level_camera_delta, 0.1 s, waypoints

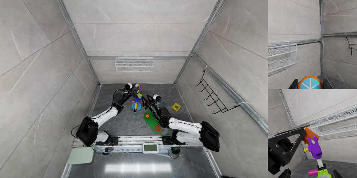R 98 564 390, -52 -27 81, 75 32 58, 60. L 23 512 466, 70 -31 65, 69 5 -72, 33. Camera 910, 0 76 65, 100 0 0

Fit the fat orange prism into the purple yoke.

R500500500501500501501 L496502495508502491467
